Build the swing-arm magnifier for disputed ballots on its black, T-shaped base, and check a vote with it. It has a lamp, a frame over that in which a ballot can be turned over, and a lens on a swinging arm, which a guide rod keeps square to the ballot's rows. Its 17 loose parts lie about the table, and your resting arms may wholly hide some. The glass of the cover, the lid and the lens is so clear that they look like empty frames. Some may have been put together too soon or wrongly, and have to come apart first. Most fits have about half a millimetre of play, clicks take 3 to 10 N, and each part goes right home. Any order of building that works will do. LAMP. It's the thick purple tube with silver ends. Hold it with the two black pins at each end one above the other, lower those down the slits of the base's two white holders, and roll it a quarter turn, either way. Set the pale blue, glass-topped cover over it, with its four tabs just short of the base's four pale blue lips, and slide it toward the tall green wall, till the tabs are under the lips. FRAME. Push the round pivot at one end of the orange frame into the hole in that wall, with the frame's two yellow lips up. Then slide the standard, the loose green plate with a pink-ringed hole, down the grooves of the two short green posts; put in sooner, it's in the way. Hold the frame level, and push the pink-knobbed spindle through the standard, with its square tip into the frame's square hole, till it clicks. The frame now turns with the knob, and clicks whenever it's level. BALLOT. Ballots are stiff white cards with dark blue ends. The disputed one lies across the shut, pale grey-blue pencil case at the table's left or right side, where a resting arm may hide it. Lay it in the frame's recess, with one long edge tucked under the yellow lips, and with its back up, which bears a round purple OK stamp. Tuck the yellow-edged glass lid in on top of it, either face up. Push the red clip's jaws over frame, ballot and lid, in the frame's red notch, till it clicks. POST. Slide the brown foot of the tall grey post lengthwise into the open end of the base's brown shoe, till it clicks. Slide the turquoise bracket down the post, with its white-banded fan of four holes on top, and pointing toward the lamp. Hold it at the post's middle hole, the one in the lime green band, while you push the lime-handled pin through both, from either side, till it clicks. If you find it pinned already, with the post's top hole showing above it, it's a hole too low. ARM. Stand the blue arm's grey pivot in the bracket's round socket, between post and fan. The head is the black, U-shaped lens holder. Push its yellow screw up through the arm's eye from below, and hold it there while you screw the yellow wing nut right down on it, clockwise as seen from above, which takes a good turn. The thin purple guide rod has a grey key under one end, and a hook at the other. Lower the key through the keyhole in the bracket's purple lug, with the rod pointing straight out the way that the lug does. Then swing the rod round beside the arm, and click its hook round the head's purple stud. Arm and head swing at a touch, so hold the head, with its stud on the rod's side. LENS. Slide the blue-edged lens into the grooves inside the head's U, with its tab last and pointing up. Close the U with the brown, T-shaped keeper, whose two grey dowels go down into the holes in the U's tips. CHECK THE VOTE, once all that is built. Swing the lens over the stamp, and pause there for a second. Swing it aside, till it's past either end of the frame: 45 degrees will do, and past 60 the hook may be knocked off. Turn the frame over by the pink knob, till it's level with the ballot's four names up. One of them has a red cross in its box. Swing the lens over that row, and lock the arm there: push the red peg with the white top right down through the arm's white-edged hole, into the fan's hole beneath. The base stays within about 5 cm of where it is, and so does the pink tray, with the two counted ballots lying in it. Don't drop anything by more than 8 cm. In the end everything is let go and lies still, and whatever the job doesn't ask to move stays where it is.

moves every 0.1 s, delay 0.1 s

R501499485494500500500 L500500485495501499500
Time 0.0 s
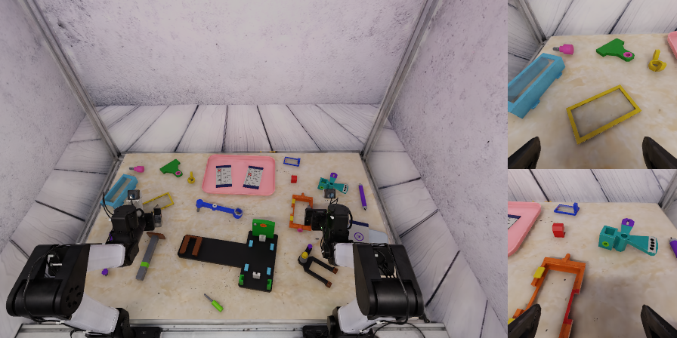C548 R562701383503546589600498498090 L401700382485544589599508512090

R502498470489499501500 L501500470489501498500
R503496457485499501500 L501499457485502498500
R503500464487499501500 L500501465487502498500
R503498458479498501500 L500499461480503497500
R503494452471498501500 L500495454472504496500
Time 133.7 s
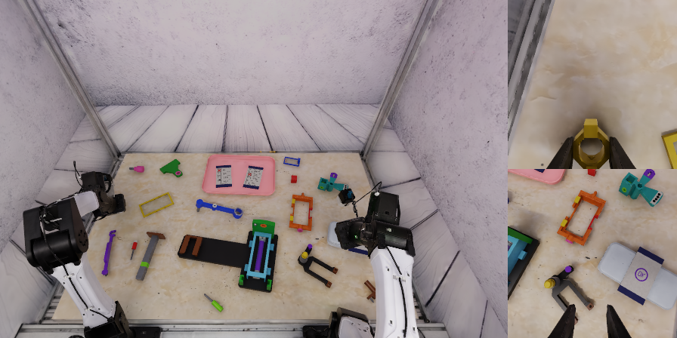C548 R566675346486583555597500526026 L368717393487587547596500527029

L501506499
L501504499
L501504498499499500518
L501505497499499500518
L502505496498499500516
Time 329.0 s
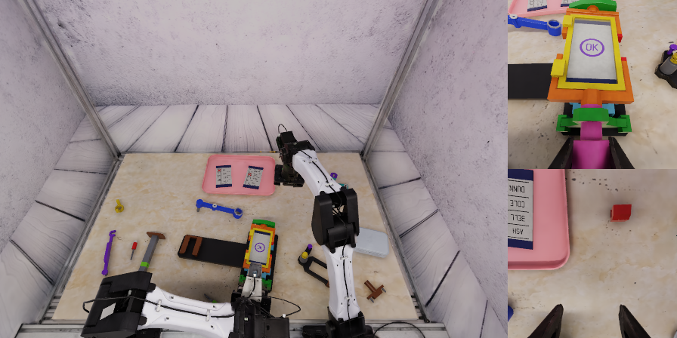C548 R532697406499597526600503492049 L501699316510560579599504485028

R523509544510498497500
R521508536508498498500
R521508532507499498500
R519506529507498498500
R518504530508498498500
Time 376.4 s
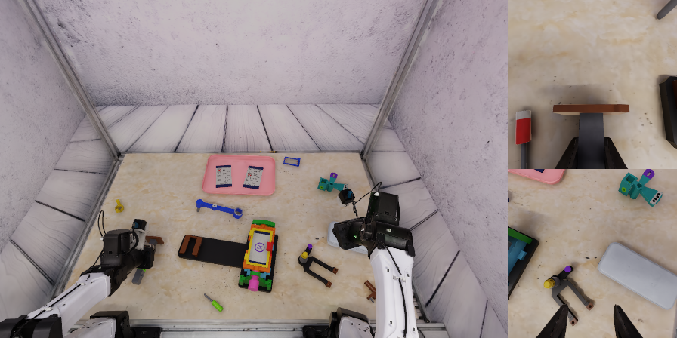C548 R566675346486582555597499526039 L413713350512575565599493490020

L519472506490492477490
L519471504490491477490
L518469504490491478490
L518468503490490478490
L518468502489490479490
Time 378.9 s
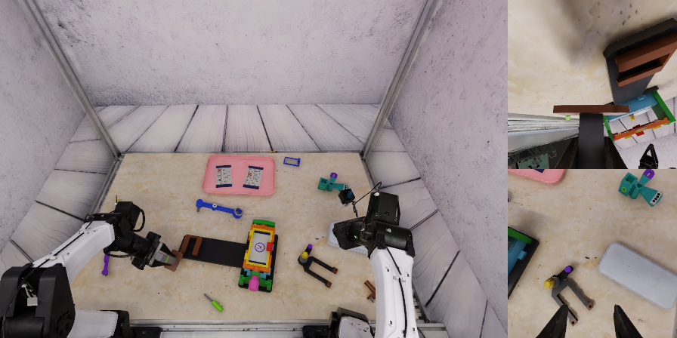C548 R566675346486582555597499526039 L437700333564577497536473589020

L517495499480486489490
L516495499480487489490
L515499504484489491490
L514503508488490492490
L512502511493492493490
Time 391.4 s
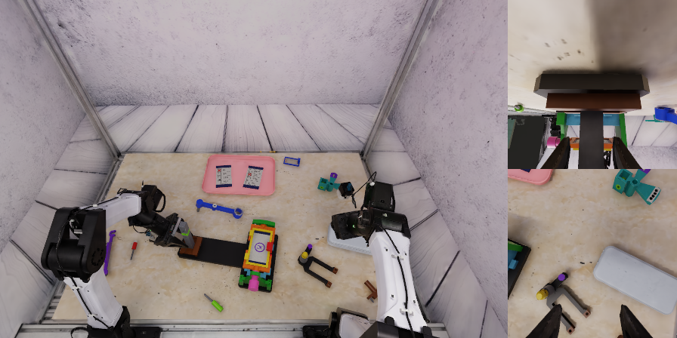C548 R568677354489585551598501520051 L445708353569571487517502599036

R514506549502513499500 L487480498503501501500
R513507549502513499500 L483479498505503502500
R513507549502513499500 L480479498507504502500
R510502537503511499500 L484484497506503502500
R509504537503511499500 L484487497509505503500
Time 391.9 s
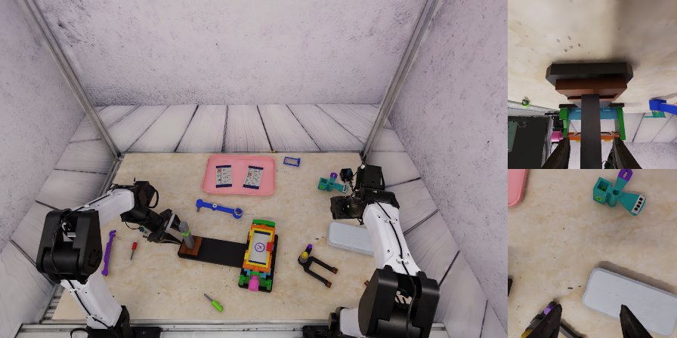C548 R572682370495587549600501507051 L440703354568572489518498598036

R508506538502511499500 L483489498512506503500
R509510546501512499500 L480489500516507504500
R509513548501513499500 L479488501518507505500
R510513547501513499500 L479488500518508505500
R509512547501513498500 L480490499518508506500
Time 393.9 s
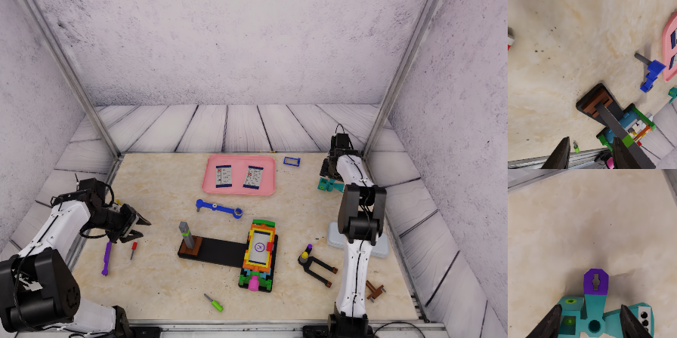C548 R582706425516588545593501465051 L412690354547585525557449564036

R504502505501502498500 L470489495520514520500
R504502505501502498500 L469489494519514521500
R504503504 L468489494518514522500
R504505502 L469489492517514523500
R502505501 L470489491517514524500
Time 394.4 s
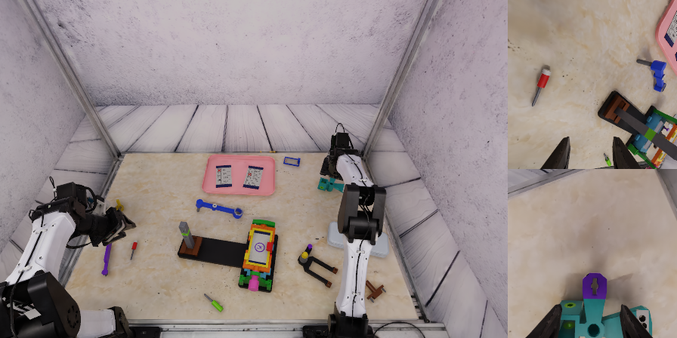C548 R582706426518587546593500463051 L402685351534587537576452544036

R501502501 L470488491516513525500
L470488490515513526500
L470488490514513526500
L471488490512512526500
L478491494509509520500
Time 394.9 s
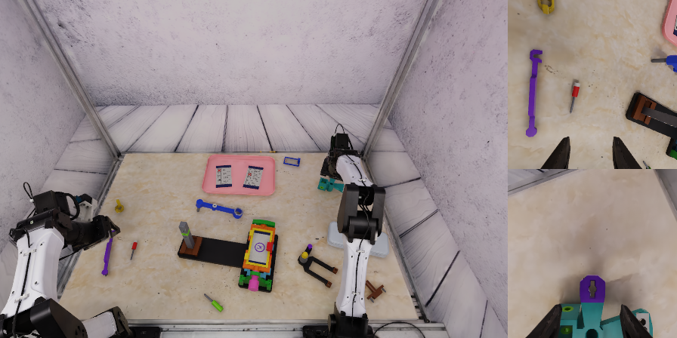C548 R583706426519587545593500462051 L392681346517587547591468526036

L481492495508508519500
L482493495507507518500
L481492494507506518500
L484492497507505515500
L486492499506504513500
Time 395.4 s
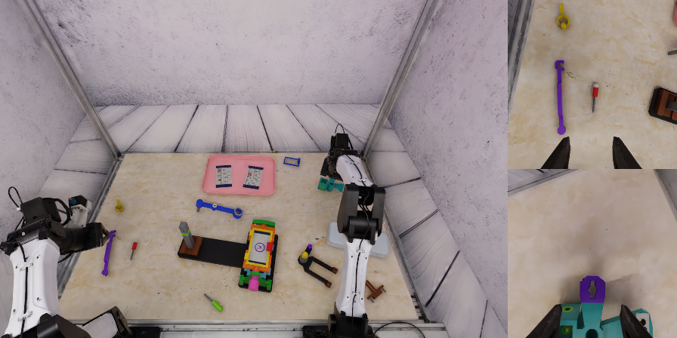C548 R583706426519587546593500462051 L387679342506586551597484516036

L487492500506504512500
L487491500506503511500
L487490500507503512500
L488489500507503512500
L489490501507502511500
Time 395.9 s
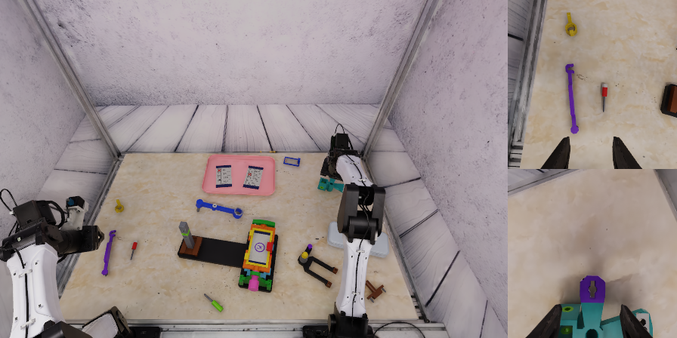C548 R583706426519587546593500462051 L384677340500585553599493511036

L490493502506501508500
L491495503505501506500
L492496503504500505500
L494496504504500505500
L495496504504500504500
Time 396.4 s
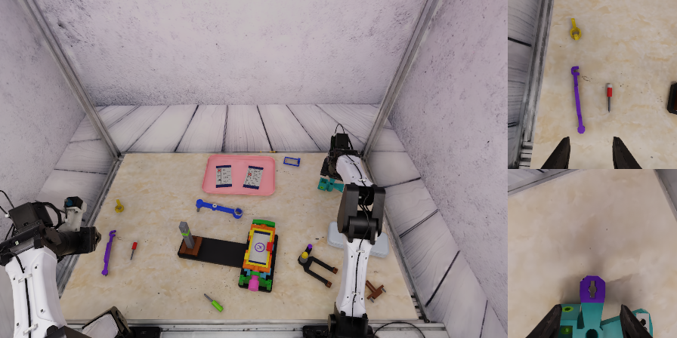C548 R583706426519587546593500462051 L383676340497584554599497510036

L494496504504500504500
L495496504504500504500
L496497503503500503500
L498498501
hold
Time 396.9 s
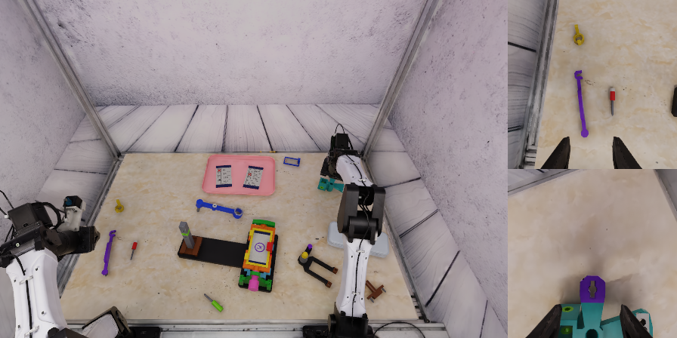C548 R583706426519587546593500462051 L382675341495582557600500509036

hold
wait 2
R502505502
R505510505500501501500
R504509505
R505511507
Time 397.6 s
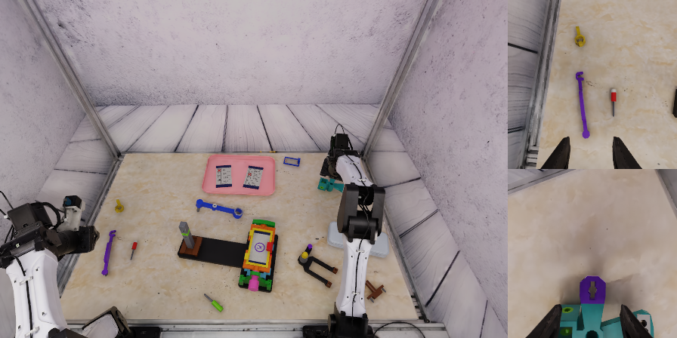C548 R583708426519587545593499462051 L381675341494582558600501509036

R506509508
R506507509
R506506509
R505507508
R505504507
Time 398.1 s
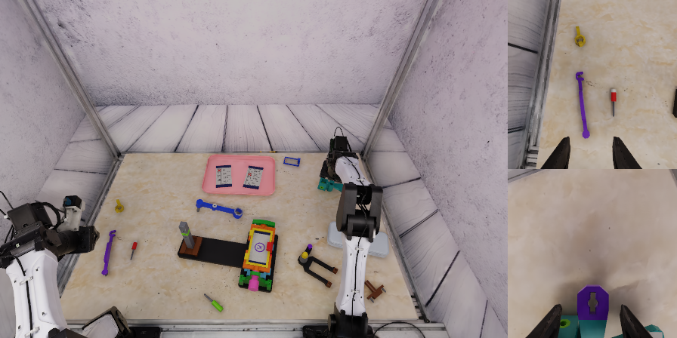C548 R583712427518588544593499462051 L381675341494582558600501509036

R505504507
R505504508
R504503508
R504502506
R504501504
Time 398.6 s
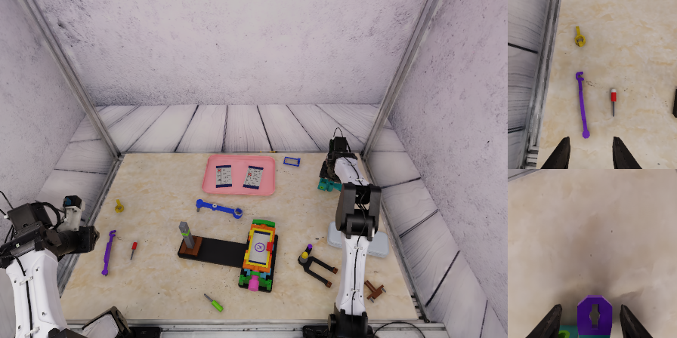C548 R584714429518588544593500462051 L381675341494582558600501509036

R504499504
R504499504
R504499504502500500460
R503500503501500500460
R502501502501500499466
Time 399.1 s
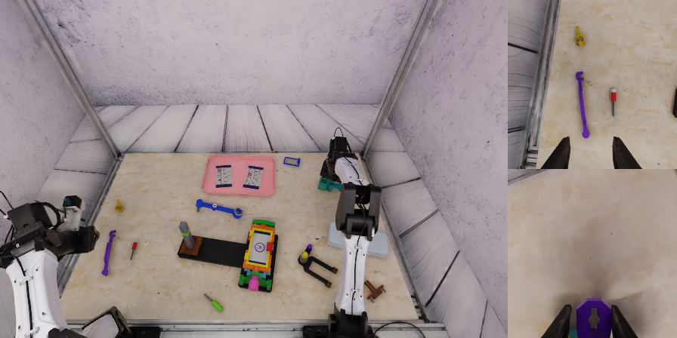C548 R584714430518587545592500462031 L381675341494582557600501509036

R500501501500500499473
R500501500500500499473
R500501500500500500473
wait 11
R499493497499500500490
R499485494498500500490
R499480494
R499474494
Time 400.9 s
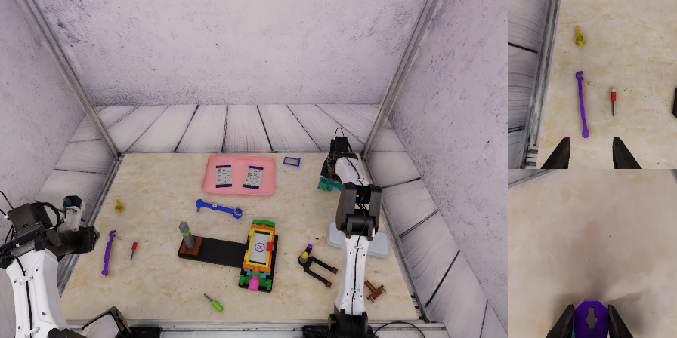C548 R585714430518587545592500462028 L382675341494582557600500509036

R492465495499498499490
R484458494499496499490
R471450489499494499490
R460443484500491499490
R448433478501489499490
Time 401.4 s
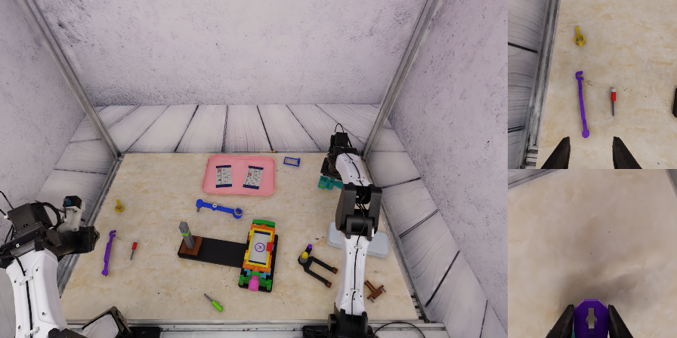C548 R582709428517589542593499463028 L382675341494582557600500509036

R460438482503491499490
R462437478503491500490
R463442471501491500490
R457444462499490500490
R449441458500488500490
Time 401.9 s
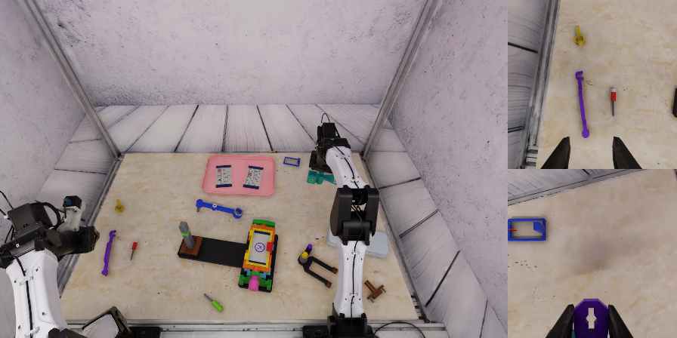C548 R567693423513589545597499474028 L382675341494582557600500509036

R459451468501490500490
R460452467501490500490
R465461469500492500490
R463465467499492500490
R460463467500491500490
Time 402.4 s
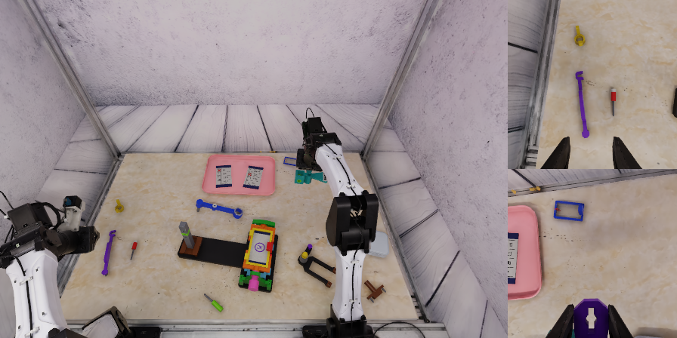C548 R551681414507589546599499486028 L382675341494582557600500509036

R458463468502491500490
R460463469502492500490
R462462471503493500490
R462465471503493500490
R461465472503492500490
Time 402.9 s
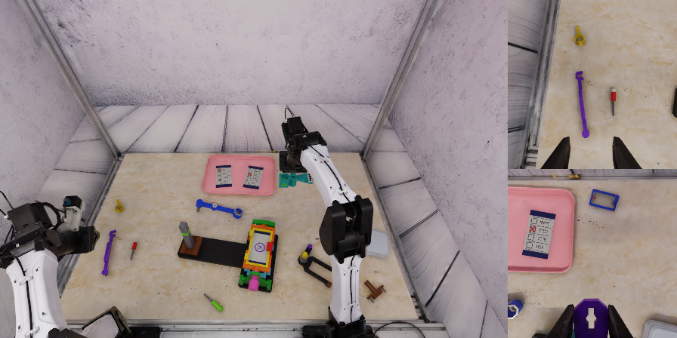C548 R533675406501589545600499499028 L382675341494582557600500509036

R461463472504492500490
R462463472504492501490
R462465472504493501490
R463467472504493501490
R463469471504493501490
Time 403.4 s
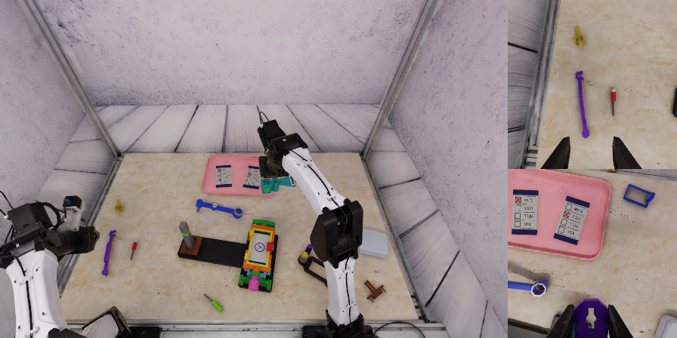C548 R516672399496590544599498512028 L382675341494582557600500509036

R463472471503493501490
R464474471503493501490
R464474471503493501490
R465478470502493501490
R465480470502493500490
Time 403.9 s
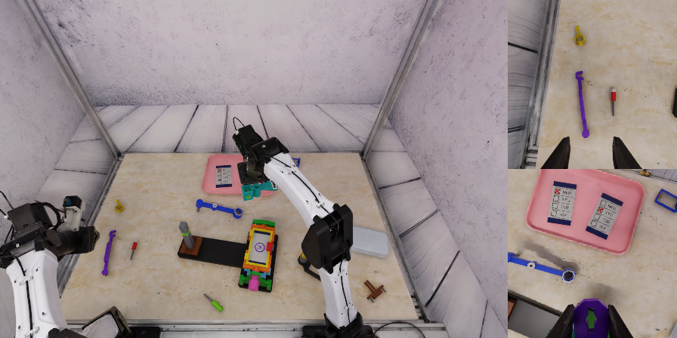C548 R499669390490589545597499524028 L382675341494582557600500509036

R466483470502493500490
R466486470501493500490
R466490470501493500490
R478492478500496499490
R479493477500496499490
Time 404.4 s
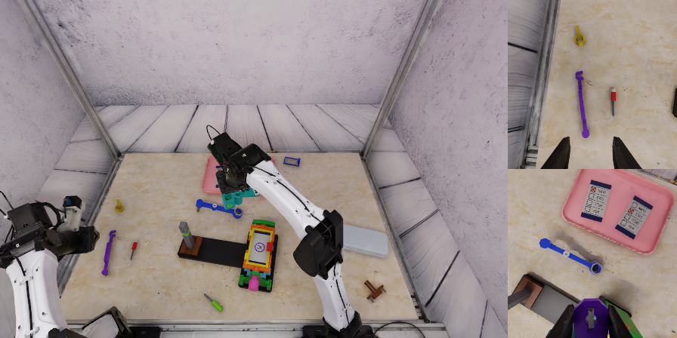C548 R483665380484588544593499536028 L382675341494582557600500509036

R477492476500495499490
R475492473501494499490
R478492475501495500490
R482493477501496500490
R487493482501497500490
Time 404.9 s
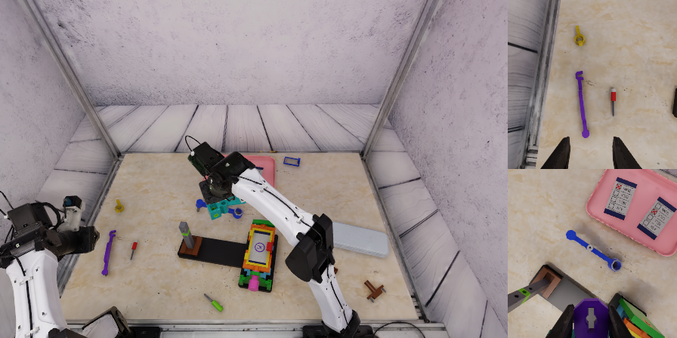C548 R472666372480588543590499544028 L382675341494582557600500509036

R488492485
R488492486501498501490
R490492486
R494492487501498500490
R494492489
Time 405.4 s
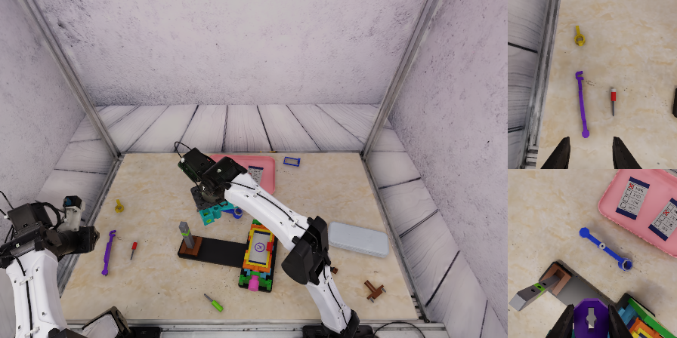C548 R467666368478588542588500547028 L382675341494582557600500509036

R494492489501498500490
R494492489
R495492489
R497491491
R500491493
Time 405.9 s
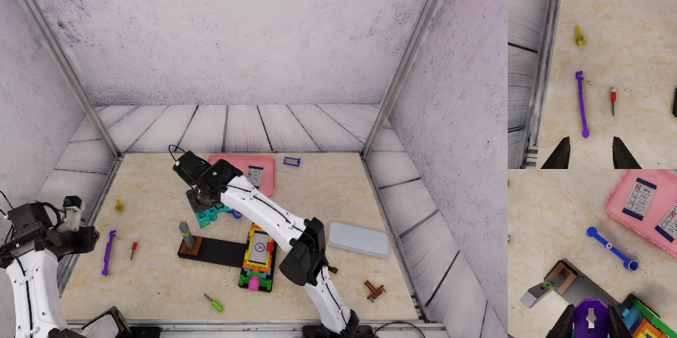C548 R464666366476588542587500549028 L382675341494582557600500509036

R502492493
R503492494
R503492494
R503492494
R502493494
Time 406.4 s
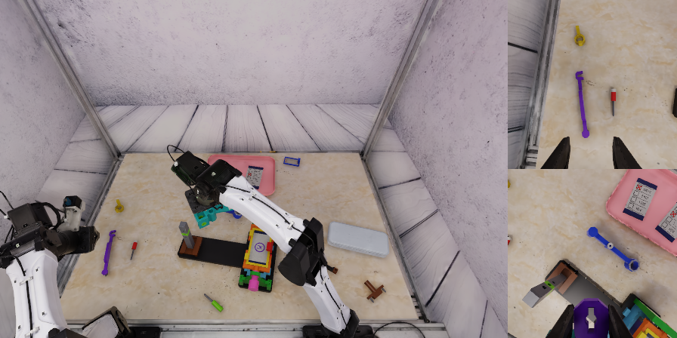C548 R464665366477588542587500549028 L382675341494582557600500509036

R502494496
R502494498
R502494499
R501495500
R501496500
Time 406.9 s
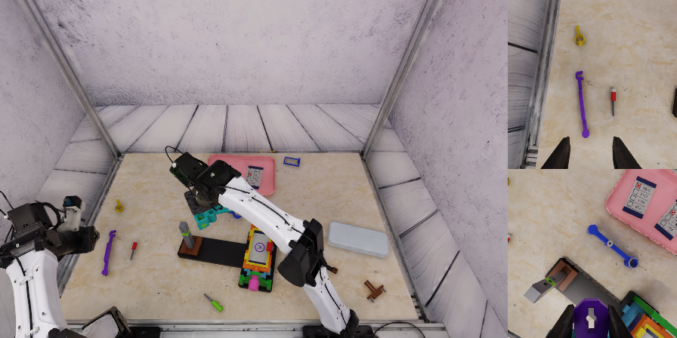C548 R464665364478588542587499549028 L382675341494582557600500509036

R501496500
R501496500
R501496500
R501496500
R501496500
R501497500
R501498500
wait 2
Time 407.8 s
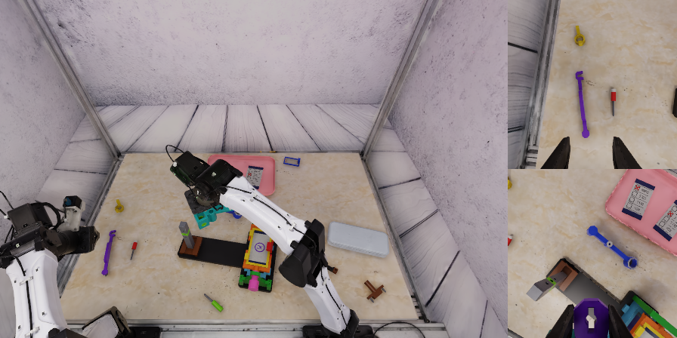C548 R464663364477587543587499549028 L382675341494582557600500509036

R499503501
R499503501
R499502501
R499502501
R487502491500497501490
R476503481501494502490
R466504472501492502490
R471504476500493502490
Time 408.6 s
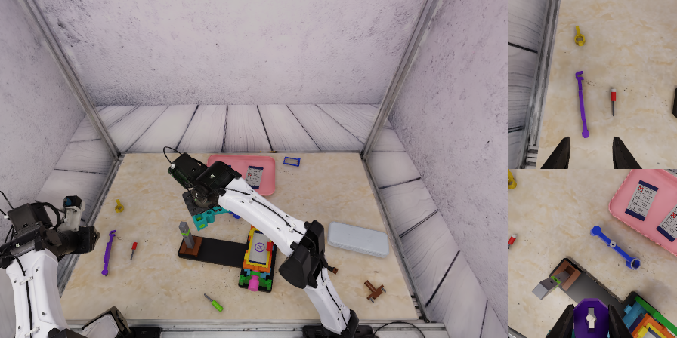C548 R461664362475587542586500551028 L382675341494582557600500509036

R473505475500494502490
R474508476500495501490
R470511471500495500490
R476512477500496499490
R475517476499495499490
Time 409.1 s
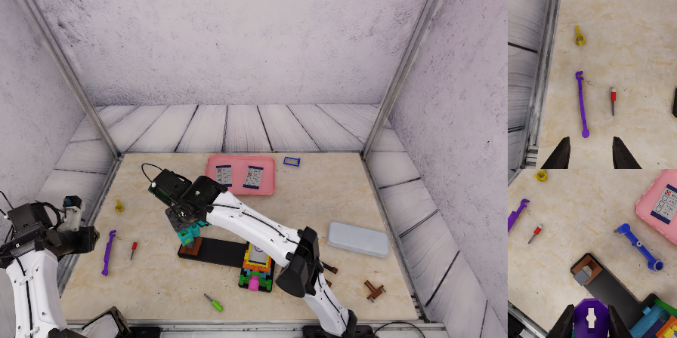C548 R451663350469586540580501560028 L382675341494582557600500509036

R475522478499496499490
R471527474499495498490
R477528479499496497490
R474531476500496498490
R474534477500496499490
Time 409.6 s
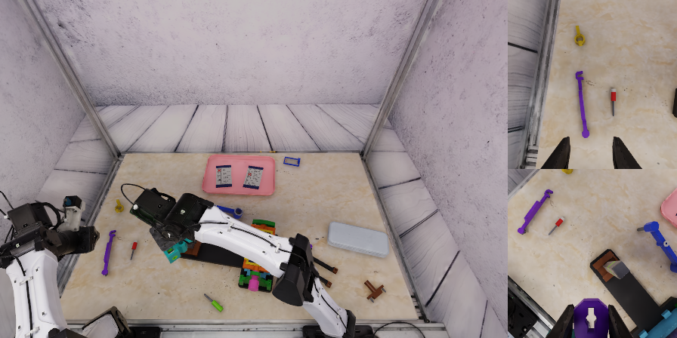C548 R443666339465586538575502566028 L382675341494582557600500509036

R472535476500496500490
R472540480501496503490
R473545487502497506490
R481538496502499505490
R488526501502501506490
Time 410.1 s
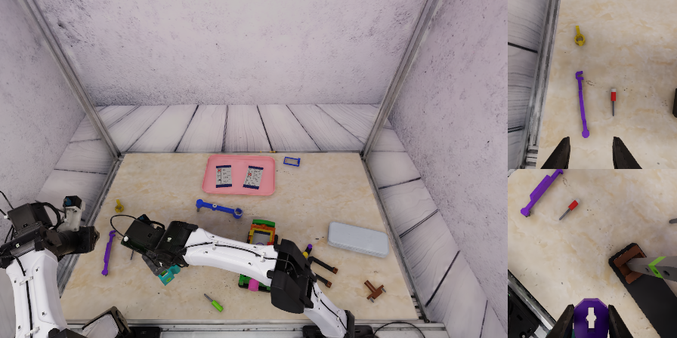C548 R437684330465587534571500571028 L382675341494582557600500509036

R490517502503501508490
R498527499502501506490
R500524499501501504490
R499521499501501503490
R497515500502501504490
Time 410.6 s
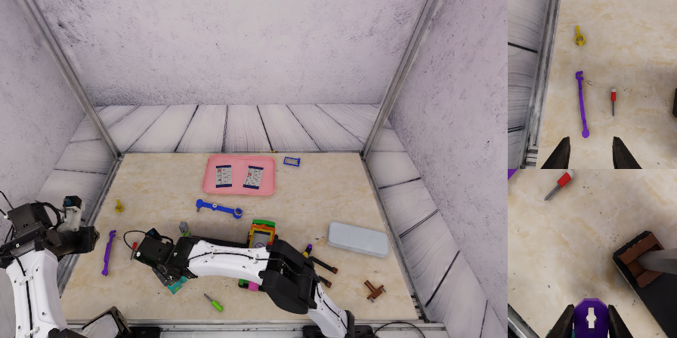C548 R438698330465587534571500571028 L382675341494582557600500509036

R500518499501501503490
R502517499
R500511499501500502490
R498507500
R497505500501500502490
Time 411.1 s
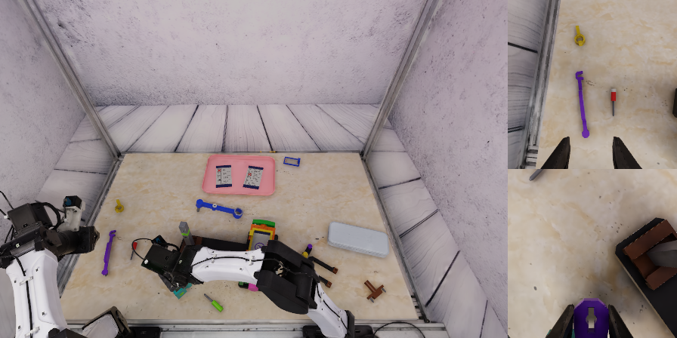C548 R440707329466587534571500571028 L382675341494582557600500509036

R498505500
R498505500500500500490
R499508499
R500511499
R501513499
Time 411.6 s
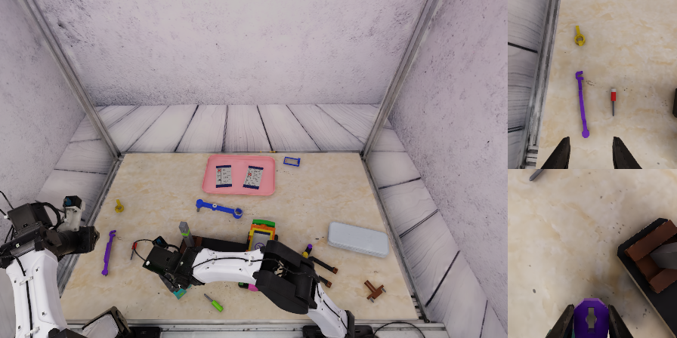C548 R440708329464587535571501571028 L382675341494582557600500509036

R501512499
R500510499
R499508499
R500508499
R500508499
